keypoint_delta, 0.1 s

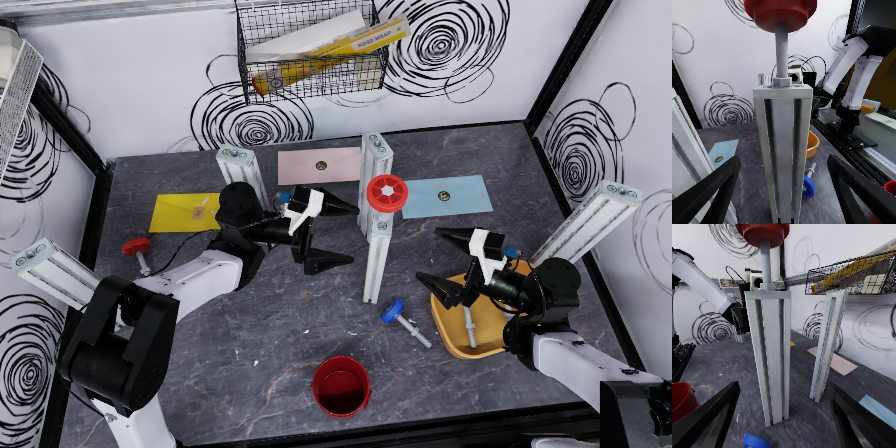R 156 643 307, -90 -2 44, 44 2 90, 89. L 13 620 336, 99 -3 -13, -13 1 -99, 92. Camera 865, -1 87 50, 100 1 0

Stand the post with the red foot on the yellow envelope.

R504494492499498522522495519 L497514498499500494502501503
